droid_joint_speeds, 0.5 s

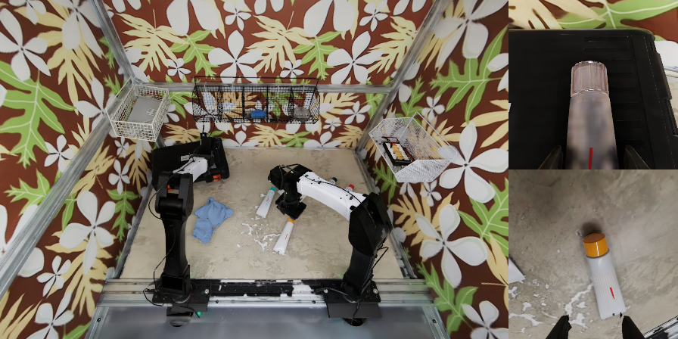R joints 39 106 87 -73 1 79, 257 -96 112, -4 -5 -100, -65 -76 6, 39. L joints -7 128 96 -11 -16 -16, 596 279 102, 74 19 -65, 25 -97 1, 47. Camera -126 51 886, 63 -1 -78, 0 -100 1

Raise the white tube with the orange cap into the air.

[0.29, -0.18, -0.39, 0.22, 0.21, 0.00, 0.37, -0.04, -0.31, -0.06, -0.25, 0.00, -0.01, 0.31]
